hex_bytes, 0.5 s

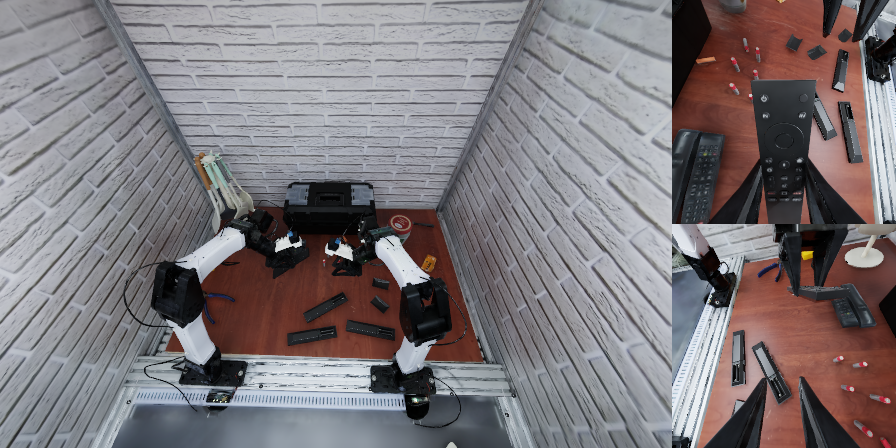R -5 747 412, -76 64 -8, 3 15 99, 34. L -171 777 459, 65 76 -4, 14 -17 -97, 40. Camera 932, 0 77 64, 100 1 0

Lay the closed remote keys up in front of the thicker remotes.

6AFA227E37913A866AA4967651693E9903CD900AE7
